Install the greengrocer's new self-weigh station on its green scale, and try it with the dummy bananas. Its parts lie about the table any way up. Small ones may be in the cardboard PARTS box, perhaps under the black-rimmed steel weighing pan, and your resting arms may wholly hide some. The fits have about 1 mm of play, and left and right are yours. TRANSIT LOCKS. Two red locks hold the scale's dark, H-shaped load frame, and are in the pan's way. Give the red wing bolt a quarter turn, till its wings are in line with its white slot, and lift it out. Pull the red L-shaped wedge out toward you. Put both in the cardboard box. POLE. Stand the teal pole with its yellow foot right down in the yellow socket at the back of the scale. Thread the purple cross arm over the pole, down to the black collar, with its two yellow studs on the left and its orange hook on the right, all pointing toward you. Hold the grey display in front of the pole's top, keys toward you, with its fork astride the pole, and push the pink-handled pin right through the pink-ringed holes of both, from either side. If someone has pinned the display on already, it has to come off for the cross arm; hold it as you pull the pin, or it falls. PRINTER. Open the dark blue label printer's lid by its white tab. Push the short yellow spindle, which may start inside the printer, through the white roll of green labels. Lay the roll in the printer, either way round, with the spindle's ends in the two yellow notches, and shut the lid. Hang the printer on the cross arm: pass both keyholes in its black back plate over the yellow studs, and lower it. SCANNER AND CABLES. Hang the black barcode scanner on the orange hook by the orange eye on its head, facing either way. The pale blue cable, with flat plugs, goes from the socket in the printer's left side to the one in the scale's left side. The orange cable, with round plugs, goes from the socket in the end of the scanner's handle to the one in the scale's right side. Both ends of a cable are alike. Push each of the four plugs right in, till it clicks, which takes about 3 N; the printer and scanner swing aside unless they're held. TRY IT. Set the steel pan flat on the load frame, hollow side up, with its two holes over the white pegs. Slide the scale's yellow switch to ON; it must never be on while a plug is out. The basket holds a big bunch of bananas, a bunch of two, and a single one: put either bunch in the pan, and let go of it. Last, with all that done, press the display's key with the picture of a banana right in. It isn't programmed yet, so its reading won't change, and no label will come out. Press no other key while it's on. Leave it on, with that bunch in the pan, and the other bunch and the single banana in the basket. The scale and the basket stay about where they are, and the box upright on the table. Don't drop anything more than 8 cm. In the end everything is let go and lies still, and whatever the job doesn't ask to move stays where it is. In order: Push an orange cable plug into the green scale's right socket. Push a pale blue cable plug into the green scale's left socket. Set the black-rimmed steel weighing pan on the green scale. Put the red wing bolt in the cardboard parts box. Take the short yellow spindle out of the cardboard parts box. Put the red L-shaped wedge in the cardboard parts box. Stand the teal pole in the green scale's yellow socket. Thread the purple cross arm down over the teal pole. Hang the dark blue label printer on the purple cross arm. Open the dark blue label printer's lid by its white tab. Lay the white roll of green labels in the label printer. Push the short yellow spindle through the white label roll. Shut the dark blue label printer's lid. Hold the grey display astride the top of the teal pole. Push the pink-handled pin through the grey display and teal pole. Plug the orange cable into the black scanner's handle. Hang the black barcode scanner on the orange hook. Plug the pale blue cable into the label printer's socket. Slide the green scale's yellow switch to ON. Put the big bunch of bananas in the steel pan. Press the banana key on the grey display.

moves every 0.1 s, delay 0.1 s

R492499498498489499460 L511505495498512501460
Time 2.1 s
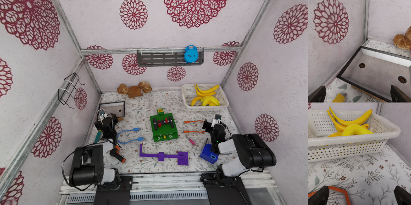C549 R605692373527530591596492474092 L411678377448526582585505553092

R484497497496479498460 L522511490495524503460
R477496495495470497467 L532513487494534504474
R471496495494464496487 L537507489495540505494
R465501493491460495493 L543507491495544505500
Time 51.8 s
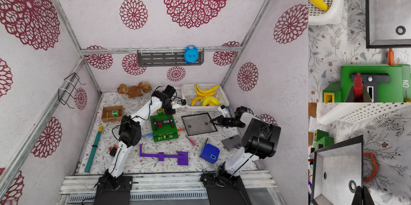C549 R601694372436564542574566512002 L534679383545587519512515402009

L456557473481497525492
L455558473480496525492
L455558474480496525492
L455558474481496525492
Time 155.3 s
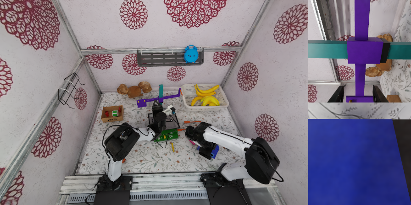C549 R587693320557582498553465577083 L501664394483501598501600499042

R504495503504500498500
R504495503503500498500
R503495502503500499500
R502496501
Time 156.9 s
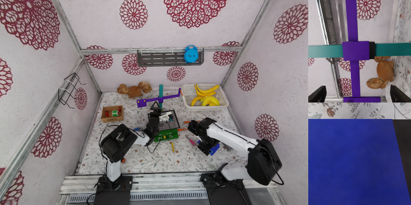C549 R586689325546589496576463553083 L503665389514494599494600507091

R473495524515534524500 L524473470517541508500
R472493528515534525500 L525477468517541509500
R472490531515534525500 L525480466516541509500
R473487534516534526500 L525483464516542509500
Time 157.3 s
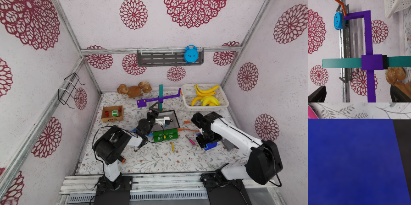C549 R582686330528596494594474520083 L507659383548484586493597522091

R472484537516534526500 L524485462515542510500
R472481539516534527500 L523487461515542510500
R466476543516533527500 L522488459515542511500
R461473546515533528500 L521487459516543510500
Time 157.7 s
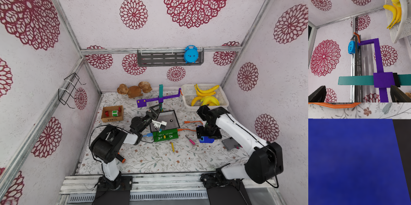C549 R579681337508600499598492483083 L512656376577480561497594535091

R451469548514533529500 L521486459516543510500
R444469549512533530500 L520490460516543511500
R439467547509532532500 L515502469509532509500
R435463546508532533500 L510511479503520508500
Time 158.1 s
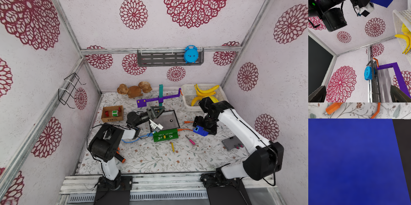C549 R570673346491599508589511456083 L516649367593477528506587549091

R432458543505531535500 L505515487499511505500
R430455542503530536500 L503512493498506504500
R430452539500528537500 L502510497497503503500
R429449536498527538500 L502510500497502502500
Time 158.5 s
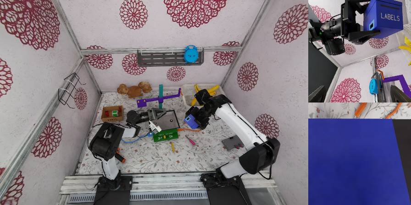C549 R553662355468593516561533428083 L518649362597480515510585552091

R428446531495525539500 L502509501496501502500
R428442528493523540500 L501508502497500502500
R445455523496515532500 L501504502
R462468519500508523500 L500502501
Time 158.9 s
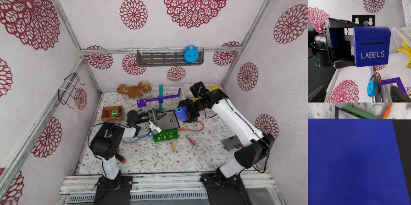C549 R538652359451585519533539414083 L518651362597482514509586550091

R475480515503503515500
R479483515505500512500
R480483515507498511500
R480483515508496510500
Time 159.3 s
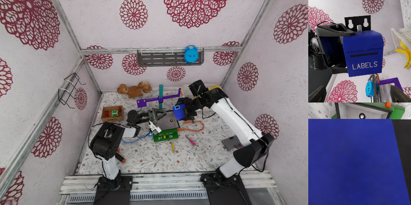C549 R535650359446582519522536409083 L518652363597483514508587549091

R482484515509496509500
R486486513508497507500
R490489510507498505500
R494492508505499503500
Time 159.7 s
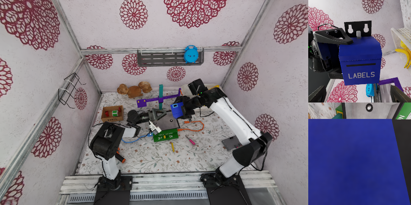C549 R531647362440577521522541411083 L518652363597483514508587549091

R497495506504499502500
R499498504
hold
hold
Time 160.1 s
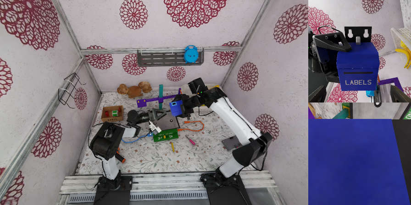C549 R530645363438575523522544413083 L518652363597483514508587549091

R502502500
R502502499
R502502499
R501502499
R501502499
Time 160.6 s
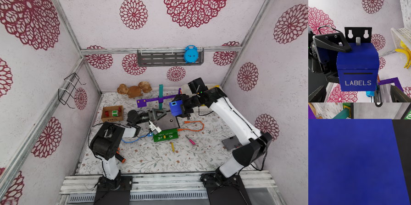C549 R530645363438575523522545413083 L518652363597483514508587549091

R501502499
R501502499
R501502499
R501502499 L510497502
R501502499 L519495504
R501502499 L526493505
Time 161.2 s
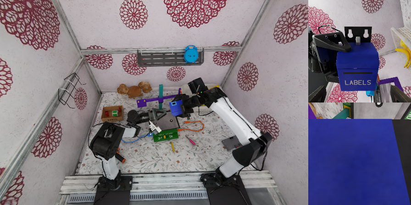C549 R530646363438575523522545413083 L519652363597483516508587549091

L529492505
L526497506
L518503507
L516506507497500501500
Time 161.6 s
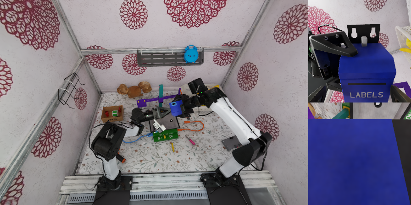C549 R530646363439576523522544413083 L525648364597481515509586551091

L516506506
L518505505
R499499498 L519505505
R497498497 L520504503
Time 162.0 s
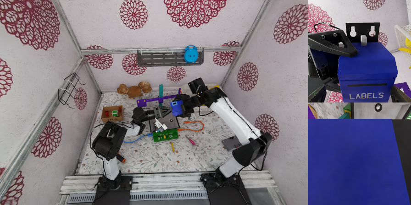C549 R531646364440576525521545413083 L526648365597482516508586550091

R496498496 L520503503
R494498494499497502500 L519502501
R493497494499497503500 L517502500
R492497494499497503500 L516502500
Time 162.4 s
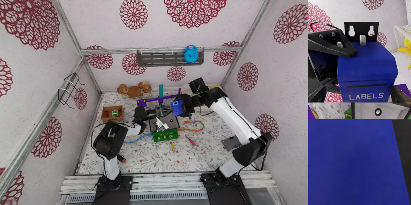C549 R533647365442577526521545413083 L528648366597483517507587549091

R492497493499497503500 L516501499
R492497494499497503500 L515501499
R493497494499497503500 L515501499
R493497494499497503500 L515501499
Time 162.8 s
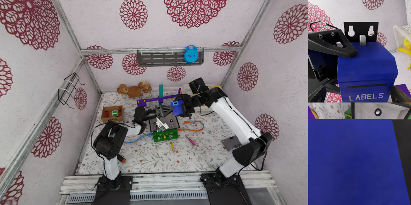C549 R533647365442577526521545413083 L529649366597483517507587549091

R493497494499497503500 L513501499
R493496495499497504500 L509499498
R492495494499497504500 L508498498
R492495494499497504500 L508498498
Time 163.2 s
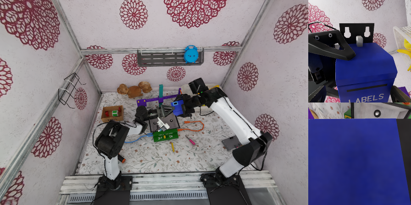C549 R533647365443578526521545413083 L530649367597483516507587548091

R492495494499497504500 L508498498
R492495494499497504500 L508498498
R492495494499497504500 L508498498
R492495494499497504500 L508498498
R492495494499497504500 L508498498
R492495494499497504500 L508498498
R492495494499497504500 L508498498
R492495494499497504500 L508498498501501499460
R492495494499497504500 L508498498501501499460
R492497495499497504500 L507493494503503498460
R489494496499496505500 L506495495502502499460
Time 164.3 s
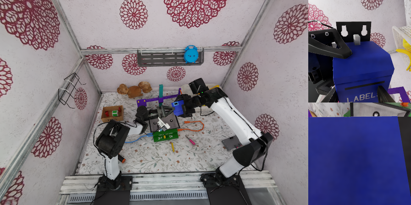C549 R534648365445579527521544413083 L531650367597483517507587549046

R488493495499495506500 L506497496501502499460
R484490493499494508500 L505501497499502501473
R481489492499493509500 L503506497496501502489
R479489491499492509500 L500500500500500500500
